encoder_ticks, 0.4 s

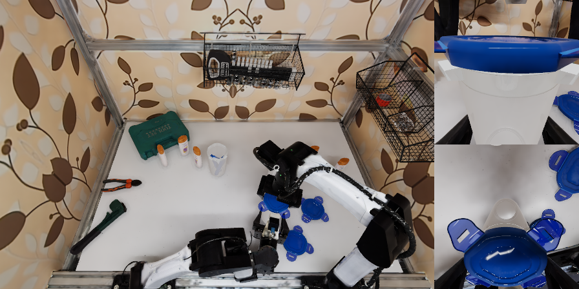R joints 37 95 85 -80 0 58, 234 -128 149, -1 0 -100, -36 -93 1, 87. L joints -82 140 59 85 -67 2, 223 -127 64, 97 -25 3, -26 -97 3, 73. Camera -119 61 887, 63 1 -78, 0 -100 -1
2467,3133,3012,1135,2051,2712,87,1116,3643,2719,3018,1291,2071,73

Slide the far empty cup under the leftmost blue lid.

2467,3152,3001,1132,2051,2608,80,1116,3651,2710,2961,1291,2047,62
